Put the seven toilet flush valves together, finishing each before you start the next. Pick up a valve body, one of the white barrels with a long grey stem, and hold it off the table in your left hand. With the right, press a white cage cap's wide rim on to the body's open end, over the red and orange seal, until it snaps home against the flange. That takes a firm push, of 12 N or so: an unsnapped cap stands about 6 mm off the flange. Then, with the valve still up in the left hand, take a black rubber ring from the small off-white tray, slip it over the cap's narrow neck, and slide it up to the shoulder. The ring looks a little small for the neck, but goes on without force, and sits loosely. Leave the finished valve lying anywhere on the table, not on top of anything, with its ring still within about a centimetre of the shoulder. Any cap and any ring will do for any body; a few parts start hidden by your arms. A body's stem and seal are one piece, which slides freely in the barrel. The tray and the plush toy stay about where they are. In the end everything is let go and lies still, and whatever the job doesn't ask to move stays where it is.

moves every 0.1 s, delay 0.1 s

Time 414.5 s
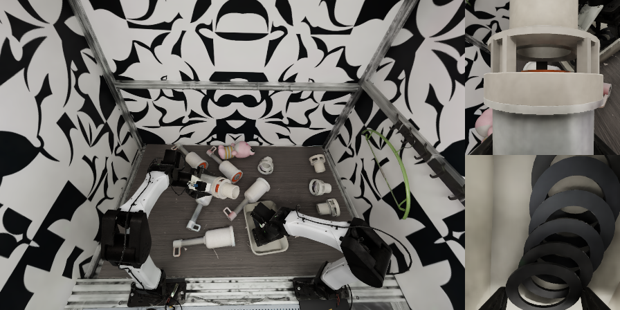C549 R546723322495600509595502532064 L490678360588546511478560423071

R504501499
hold
hold
hold
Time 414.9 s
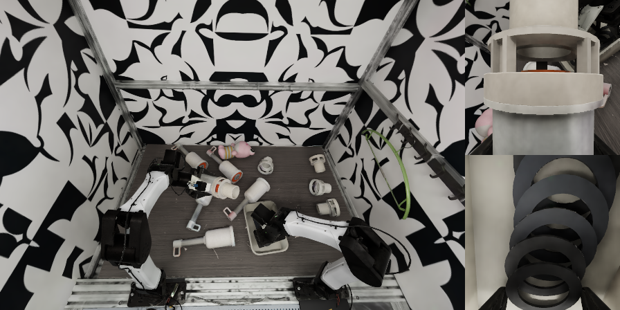C549 R548724321498600507595499531064 L490678360588546511478560423071

hold
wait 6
R499499501501500500517
R499499500500500500517
R499499500500500500511
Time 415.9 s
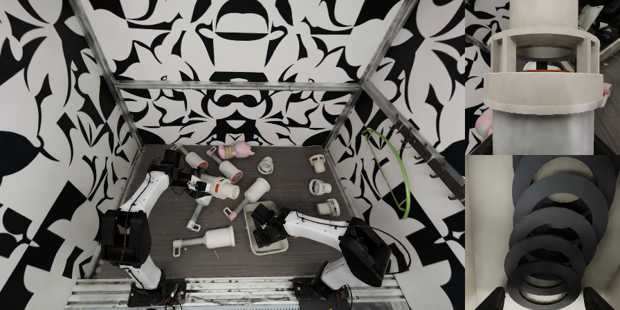C549 R548724321499600507595499531074 L490678360588546511478560423071

hold
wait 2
R499487500
R499475500500499501500
R499470500
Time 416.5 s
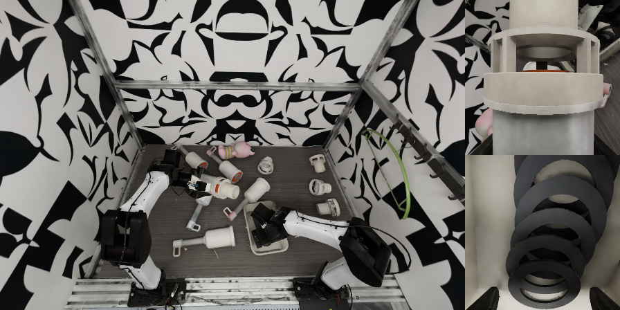C549 R548722322499600507595499531080 L490678360588546511478560423071

R500469498
R502478497
R503488495
R503495495
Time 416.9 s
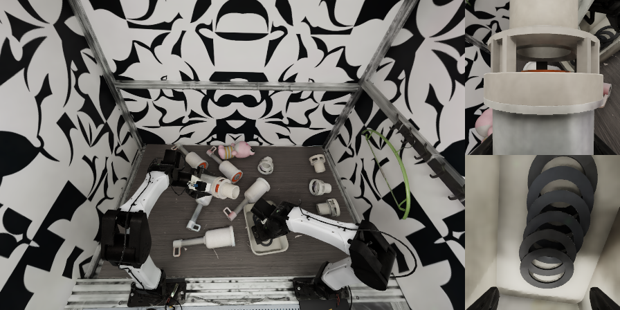C549 R547715323498600508595499531080 L490678360588546511478560423071

R502496497
R500495498
R500495498
R499496499
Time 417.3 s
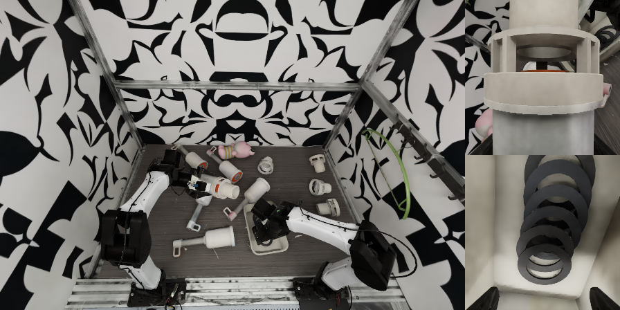C549 R547715322499600507595499531080 L490678360588546511478560423071

R499497499
hold
hold
hold
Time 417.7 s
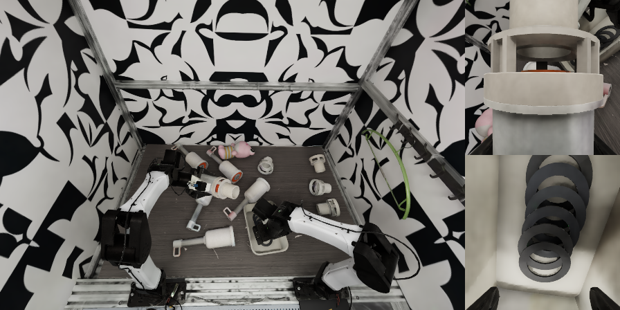C549 R547714322498600508595500532080 L490678360588546511478560423071

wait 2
R501509498500501500500
R501516498
R501520498500503500500
R499515500501503500500
R497514503501503501500
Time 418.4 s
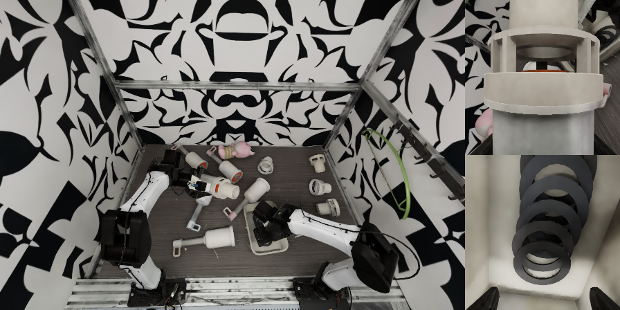C549 R549717321499600507595499532080 L490678360588546511478560423071

R497515503
R498517501
R499518500
R499515501
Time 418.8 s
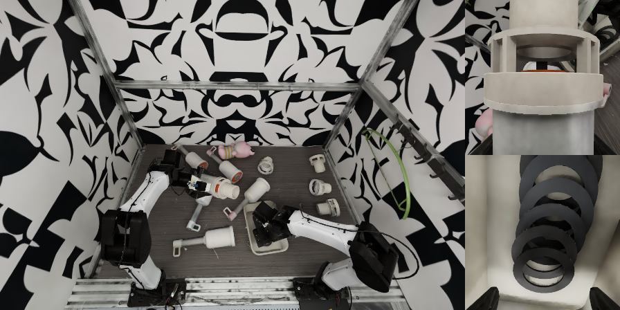C549 R548719321497600508595500531080 L490678360588546511478560423071

R499515501
R499515501
R500515500
R500512500
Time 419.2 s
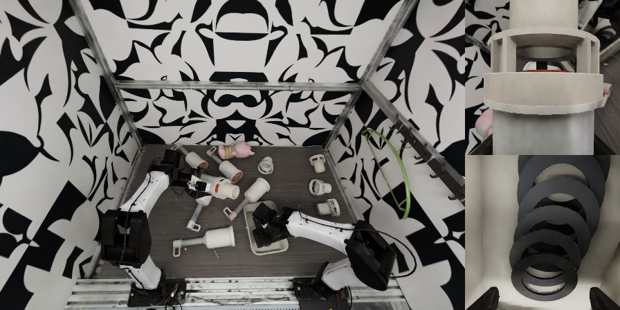C549 R548721321497600508595500531080 L490678360588546511478560423071

R500510501
R500509501
R500509500
R501508499
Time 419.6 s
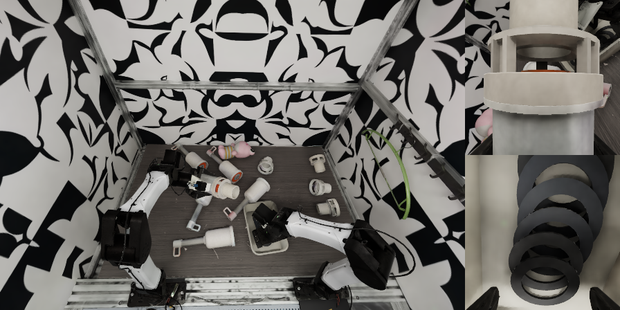C549 R548722322497600509595501531080 L490678360588546511478560423071

R501507499
R501504500
hold
hold
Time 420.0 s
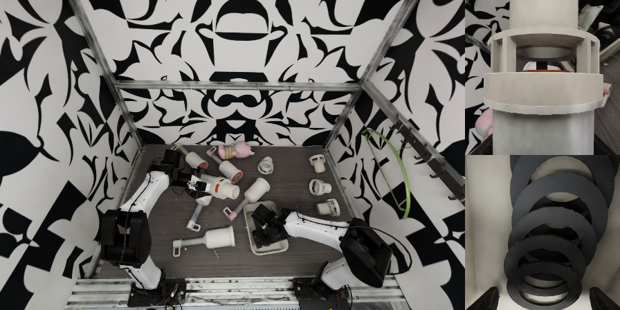C549 R548724321498600508596500530080 L490678360588546511478560423071

hold
hold
R500500499500500499477
R500500499500500499477
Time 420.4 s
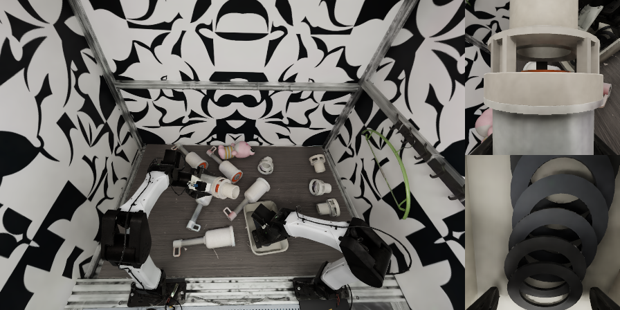C549 R548724321497600508596500529075 L490678360588546511478560423071

R501500500500500499488
R500499500500500500494
R500499500500500500494
R500499500500500500494
R500482500500499500504
R500464500
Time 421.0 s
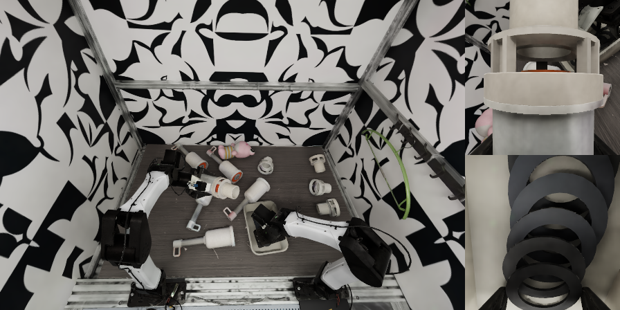C549 R548724321498600507596500529064 L490678360588546511478560423071

R497446502505495504500
R493434505511490508500
R491432505514485510500
R489434506515482509500
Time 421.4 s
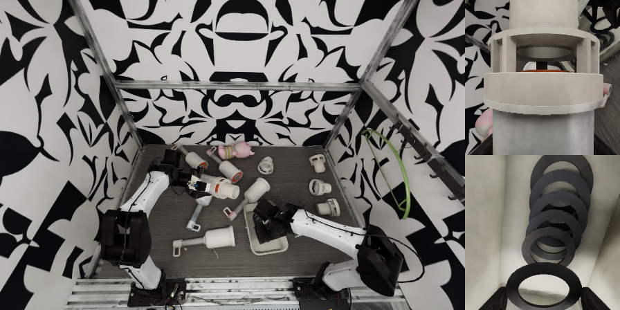C549 R546711322492599513595503532064 L490678360588546511478560423071

R486437509516481509500
R484438511517481509500
R482438513517480510500
R479436514518480511500
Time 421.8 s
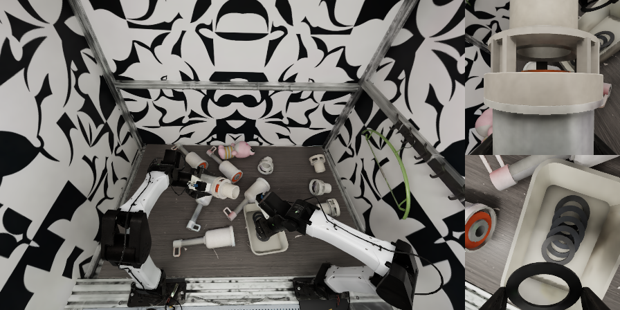C549 R541693325479595524588507548064 L490678360588546511478560423071

R476436515519480512500
R473436515519480513500
R469437517519480513500
R465436519519479515500
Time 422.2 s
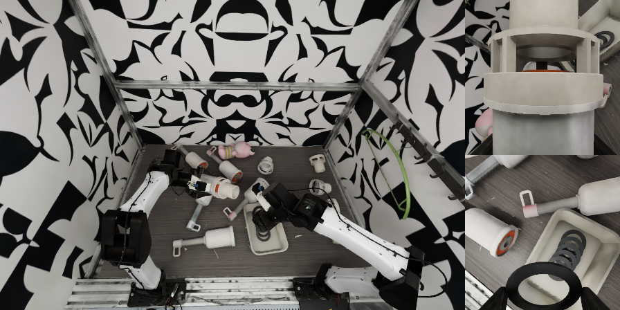C549 R535677329466588533578506563064 L490678360588546511478560423071

R458443524519479515500
R452451528519479515500
R459467525516484512500
R468476521513489511500
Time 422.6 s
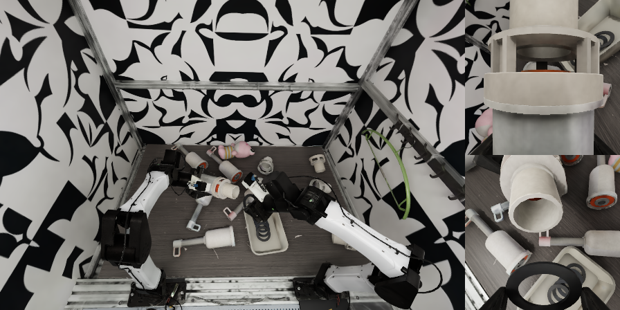C549 R524665335451579537564504577064 L490678360588546511478560423071

R477479515510492509500
R481480513509494509500
R483482513508496508500
R484482513507496508500
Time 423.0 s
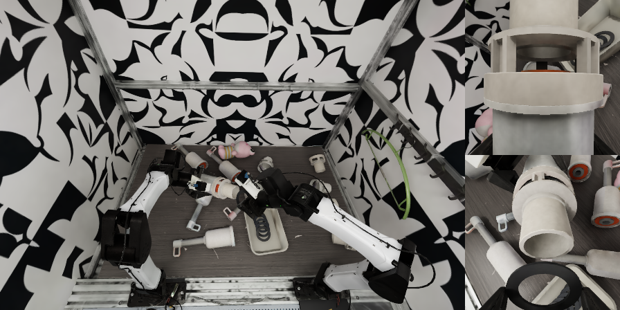C549 R519664338446576537559502581064 L490678360588546511478560423071

R485484513507497507500
R486484511506497507500
R489482510506498507500
R491481508506498507500
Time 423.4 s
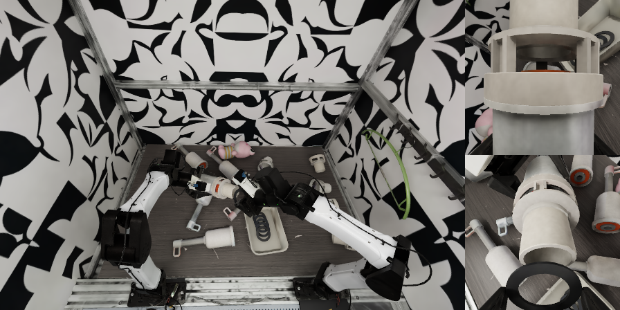C549 R517665339445575537558502582064 L490678360588546511478560423071

R492481507506498507500
R492482507506498506500
R493482507505498506500
R494484506505498505500
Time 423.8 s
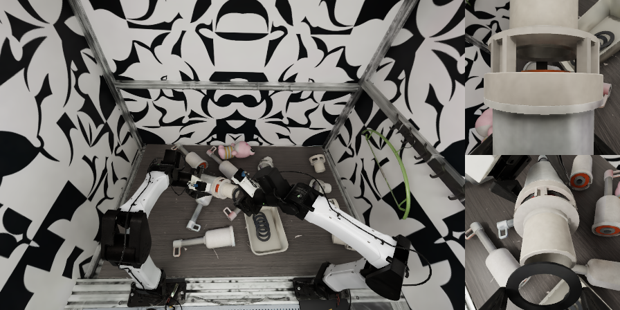C549 R516664340443573538557501582064 L490678360588546511478560423071

R496486505504499504500
R497491502502499503500
R499495501
R500498500
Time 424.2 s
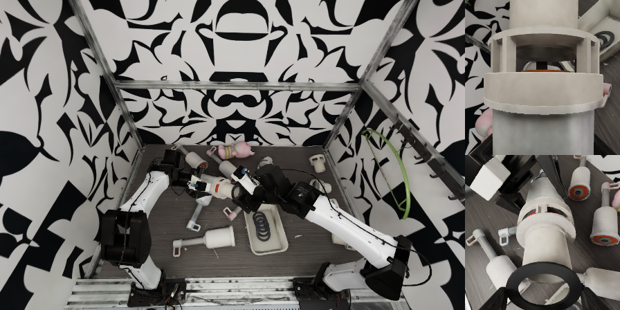C549 R514660341440570540556501583064 L490678360588546511478560423071

hold
hold
hold
R501501499500500500490 L502498498
R501501499 L505497495
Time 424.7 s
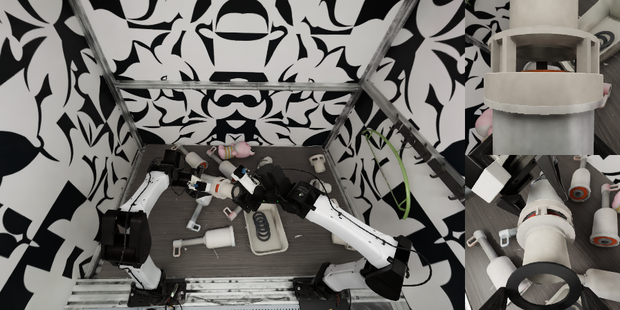C549 R514660341440569540556501583064 L490678360588546511478560423071

R501502499 L507496493
R501502499 L508496492
R501502499 L508496494
R501502499 L508498495
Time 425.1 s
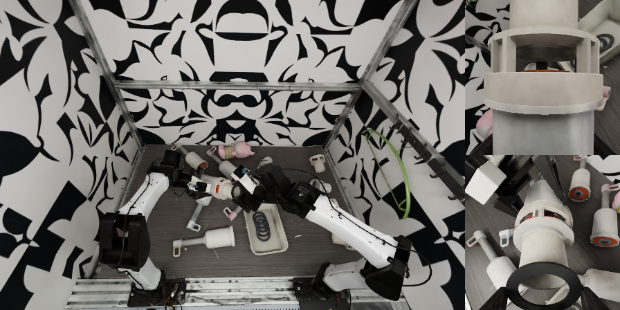C549 R514660341440569540556501583064 L491676358588545511479560423071

R502505498498501501490 L506500497
R503509498497502502490 L504501499
R503512498493504504490 L502501500
R503512498490505506490
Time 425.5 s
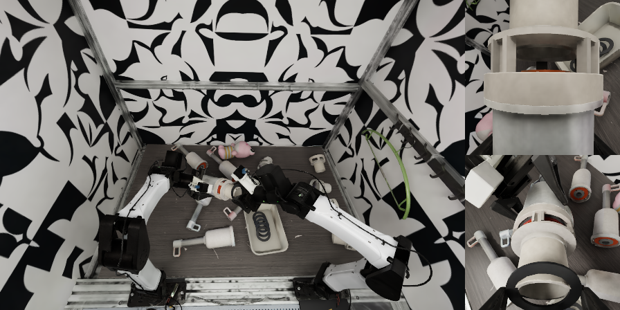C549 R514661341439569539556502583064 L492676357589545511479560423071

R501509499488507510490
R501510498488508512490 L502500500
R499509498491508516490 L502500499
R497507499494509519490 L502499499
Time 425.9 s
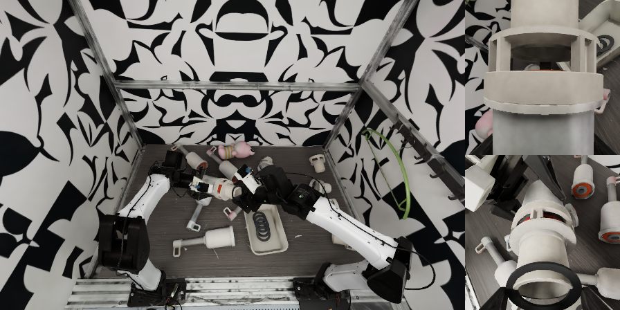C549 R514663342434566537559514579064 L492676358588546512479560423071

R496504501497510520490 L501498499
R495502503499511521490 L501497500
R492500505502510519490 L501496500
R490500507504509518490 L501496500
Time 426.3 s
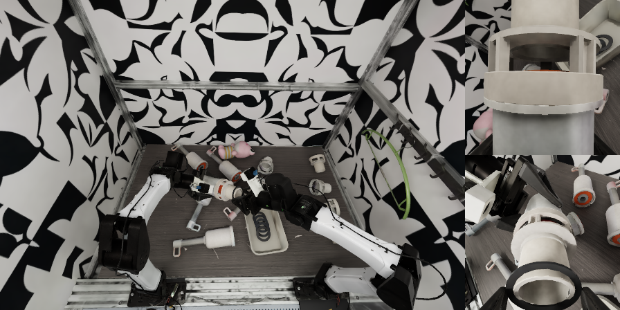C549 R514664341426553543562527574064 L492677357587547511478559422071

R488501510503507512490 L500497500
R487501510502505507490 L501498499
R489501508501504504490 L501498499
R489506507500503502490
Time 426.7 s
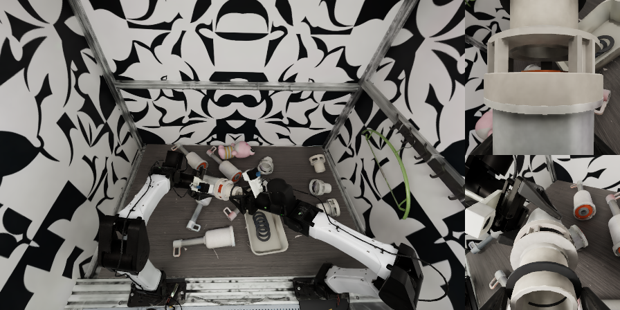C549 R512663343423542548562532572064 L493676357588546512479560423071

R490507507
R490508507
R491508507 L500502500
R491507506 L500502500
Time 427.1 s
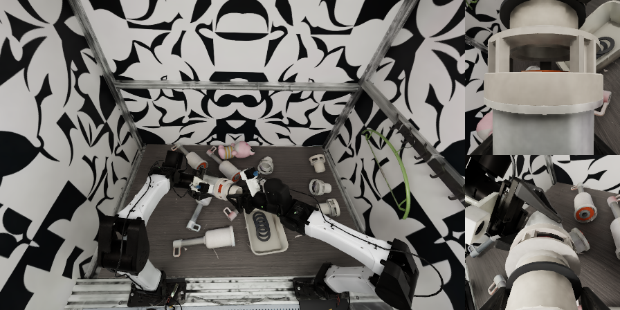C549 R509664345422541548562532572064 L493676357588546512479560423071

R491506506 L500502500
R491507506 L500502500
R493506505
R495504505
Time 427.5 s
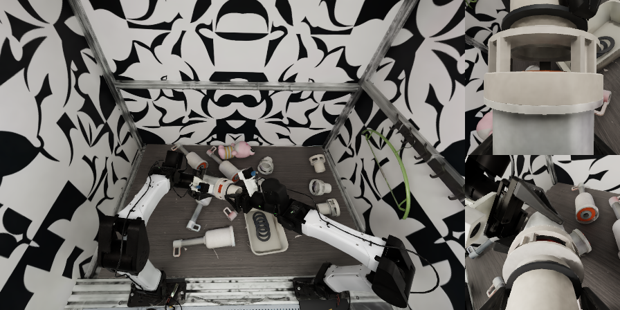C549 R508666346422540548561532572064 L493676357588546512479560423071

R496503504
R496503503
R496503503
R496503503
R497503503
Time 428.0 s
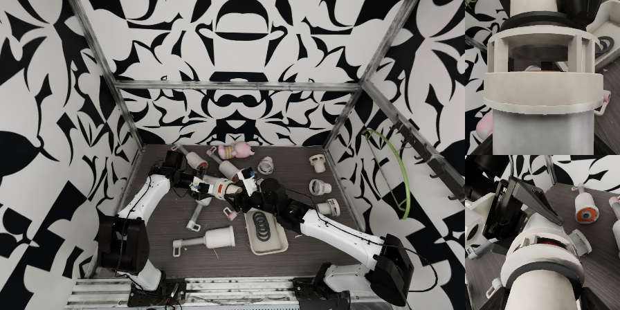C549 R507666346423541548562533572064 L493676357588546512479560423071

R499502502
hold
hold
hold
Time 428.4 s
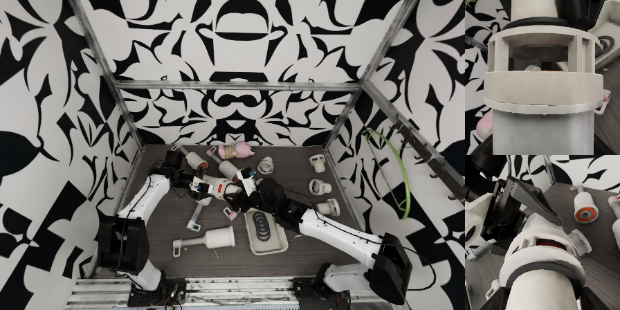C549 R507666347423541549563533571064 L492676357588546512479560423071

hold
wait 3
R500500500500500499517
R500500500500500499517
R500500500500500500513
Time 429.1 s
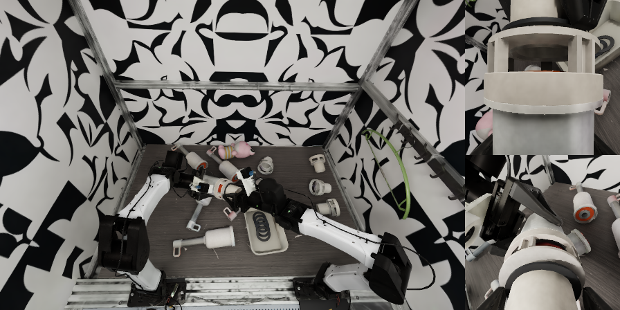C549 R506667347424541550563533570073 L493676357588546511479560423071

R501499498
R501499497 L498500501
R501499497 L498500501
R512494489
R524488482
R530486478
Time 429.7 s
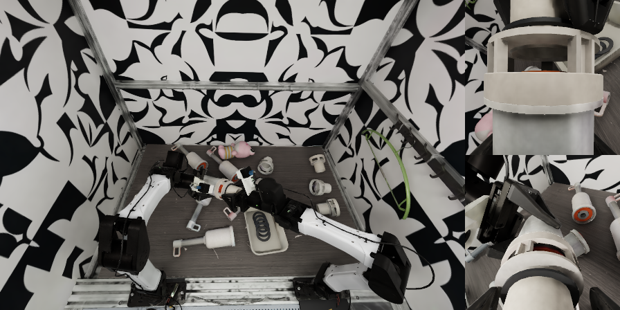C549 R507666347424541550564532570080 L493676357588546511478560423071

R535489477498503499500 L488505508499498502490
R536497480495508497500 L476510516498497503490
R533508485493510495500 L471512520497496504490
R532515490492513494500 L466514521495493506490
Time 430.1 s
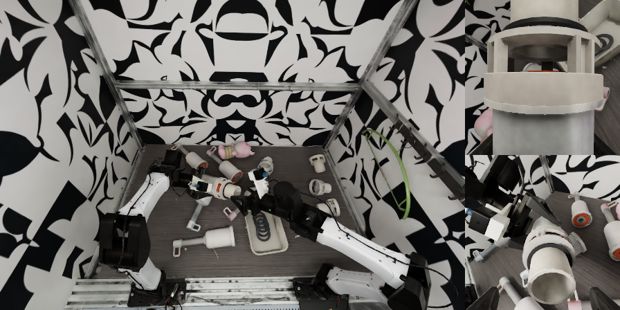C549 R516656340424537553564533569080 L490677360587547512479559422071

R531519494492515494500 L465514518494492508490
R532521495492517493500 L461513519492491511490
R527518497493514494500 L467513516494492511490
R528517499494515495500 L466516515492491512490
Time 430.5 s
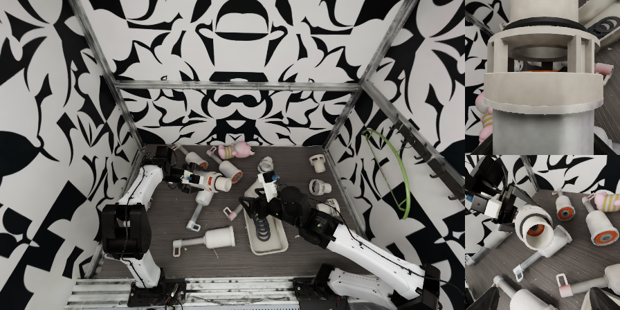C549 R523657339432541561573534559080 L479679367584551517483554418071

R530517500494516495500 L464519513490491512490
R532518500494518495500 L458519518489489513490
R527517499494515496500 L463518515491491512490
R528518501494515496500 L463520512491491512490
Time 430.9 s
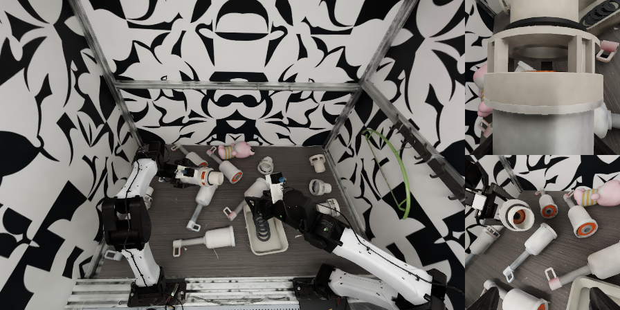C549 R530658339442545568581534547080 L470681373578559521487548413071

R530519502494516496500 L463521511490490512490
R533520502494518495500 L457522515489489513490
R528518501495515496500 L463519512490490512490
R529518501495515496500 L463522512489490512490
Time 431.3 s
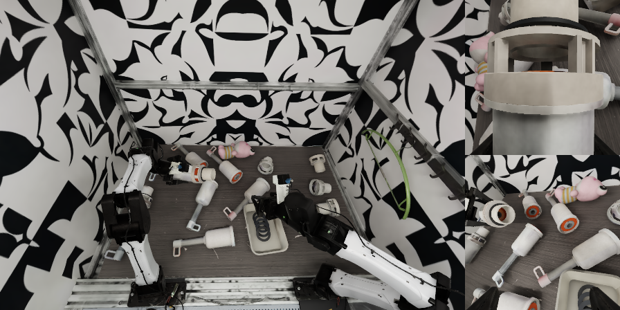C549 R537660340453548574588534534080 L460685379571566524491542410071

R530519501495516496500 L463525510488489512490
R533520501494518495500 L458528514487488513490
R528518501495515496500 L463525510489489511490
R529518502495515495500 L465529508489490511490
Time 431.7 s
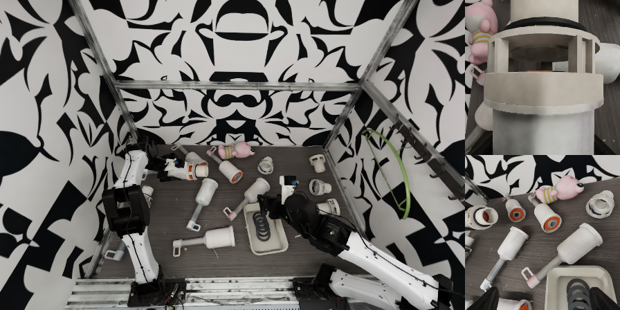C549 R543662340464551578592534521080 L450690385563574525496535406071

R531517502495516496500 L466533506490490511490
R534518503495518496500 L464537510490490511490
R530515502496516496500 L468533508492492510490
R533516503496518496500 L472537507494494508490
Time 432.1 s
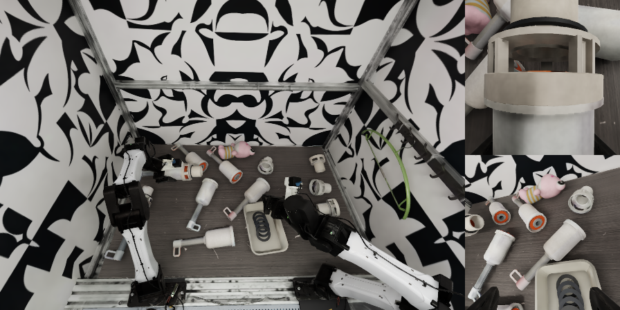C549 R549665341474555580594533508080 L443698387556579523501527404071

R536518504495519495500 L476541505496496506490
R537518505495520495500 L479542505497497505490
R542521506494523494500 L483547501497498505490
R545523506493526494500 L487548499497499504490
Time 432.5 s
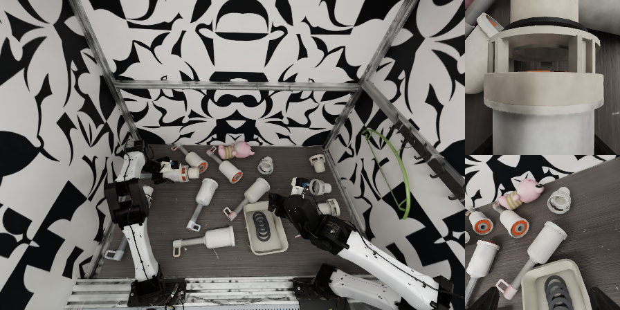C549 R556667343487557581594532492080 L438707390554581524504526403071

R549525507492529493500 L490541497497499504490
R550524506493530494500 L490533499498499504490
R550522506493530494500 L491523499499499505490
R549518505494530495500 L491517498499499505490
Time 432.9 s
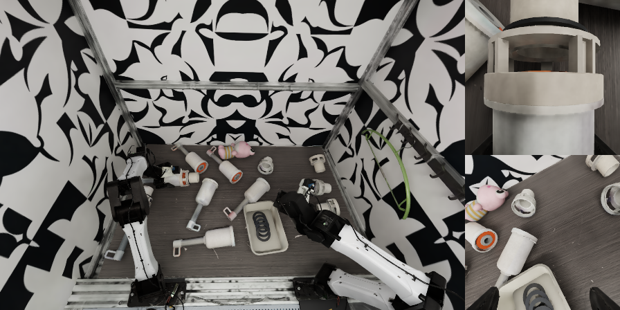C549 R568675345510563577590527467080 L437716390554581523504525403071

R549518505494530494500 L491514496498499504490
R548518505494529494500 L492513495497499504490
R548519504494529494500 L492512494497499504490
R548518503494529494500 L492512494496499504490
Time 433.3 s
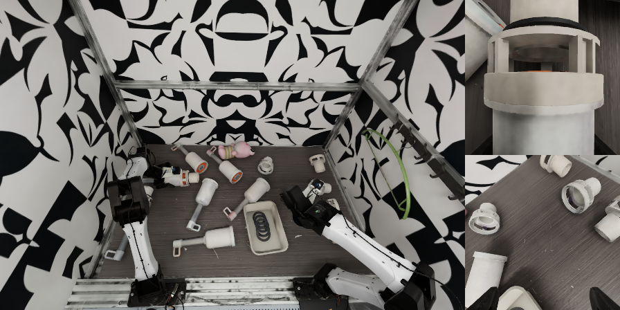C549 R580681349532568567578521441080 L437717391553581524504526403071

R547518502494529493500 L493511494496499503490
R546518501494529493500 L494507496498500502490
R545519500494528493500 L497505497
R545520500494528493500 L499503498
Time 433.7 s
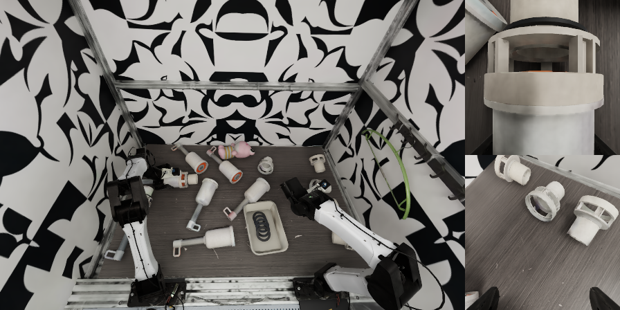C549 R591687352550570551559515421080 L435719390550583523504524403071

R544520499494528493500 L501503498
R543520498493528492500 L500503498
R532513494494520493500 L501503498
R529512493494519493500 L501503498
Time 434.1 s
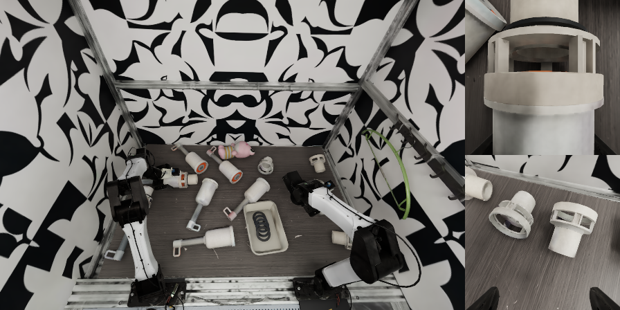C549 R602695355563571532536510407080 L435719390550583523504525403071

R527511491494517493500 L500502498
R528512492493518493500 L500502498
R523509489493513493500 L500502498
R520507487493511493500 L501502498
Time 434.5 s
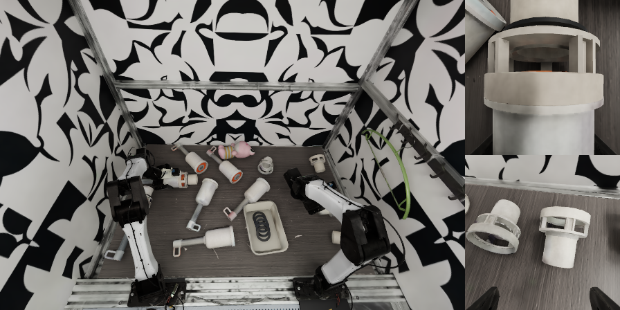C549 R607700357568571520520508402080 L435719390550583523503525403071

R518505487494510494500 L500502499
R518506488493510494500 L500502499
R518507488492509494500 L500502499
R517506487492508494500 L500502499
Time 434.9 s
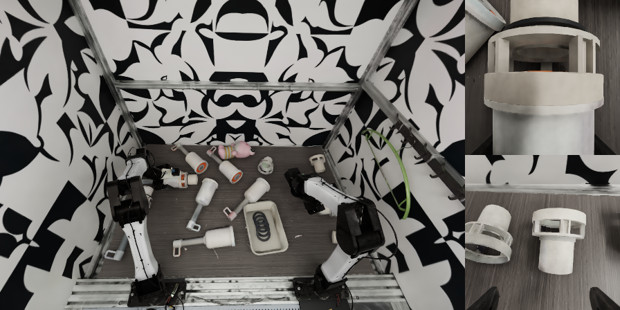C549 R610703357570571513512507401080 L435719390550583523503525403071

R516505487492507494500 L500502499
R516505486492507494500 L500502499
R515504487492506494500 L500502499
R513502486492505494500 L500502499
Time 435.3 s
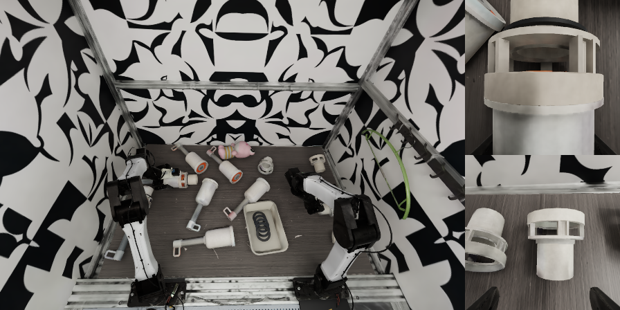C549 R611705357571570509506506400080 L435719390550583523503525403071

R512499486492504494500 L500502499
R511498486492503494500 L500502499
R511497486492502494500 L500502499
R511498486492501494500 L500502499
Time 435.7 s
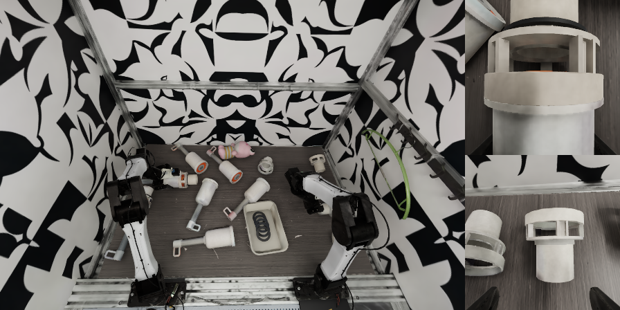C549 R612706357571570507503506400080 L435719390550583523503525403071

R510498487493501495500
R507499489494501496500
R504500492495500498500
R502501495497500499500
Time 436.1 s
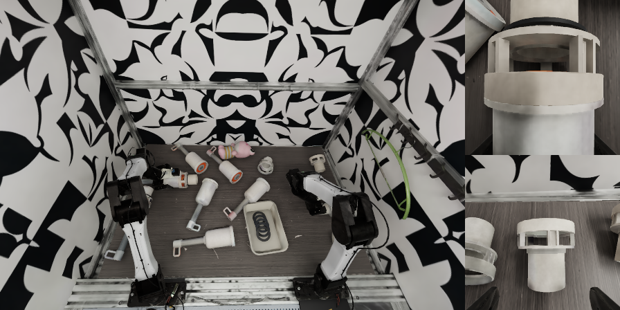C549 R614705355574567503502501400080 L435719390550583523503525403071

R500501497
hold
hold
hold
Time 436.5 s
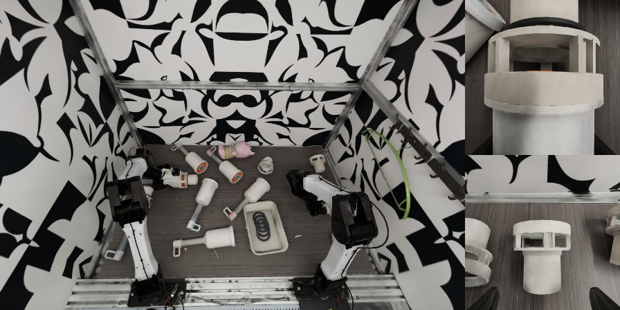C549 R615705354575567501502499400080 L435719390550583523503525403071

L500501499499499500514
L500501499499499500512
L500500499499499500510
L499490505503500501500
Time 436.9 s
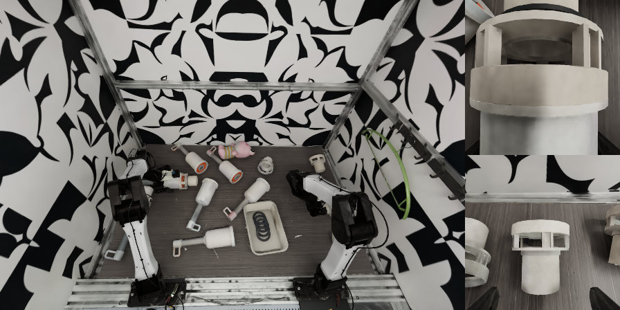C549 R615705353575567501502499400080 L435722388551584520504521402082

L501489507504501501500
L501489507504501501500
R504508503 L497475505504501501500
R508516504 L493460503504500501500
R509518505 L492457501504501501500
